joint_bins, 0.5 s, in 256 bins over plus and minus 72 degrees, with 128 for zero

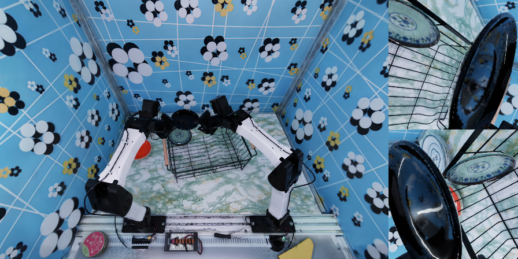R joints 37 109 111 -45 -17 75, 392 45 277, 39 65 -65, -34 -55 -76, 37. L joints -12 85 89 -51 21 -65, 376 161 284, 53 -49 -69, 47 -51 72, 4. Camera -134 56 882, 64 1 -77, 0 -100 -1

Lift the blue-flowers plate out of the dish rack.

123 120 91 166 123 83 65 150 111 107 137 126 120 0
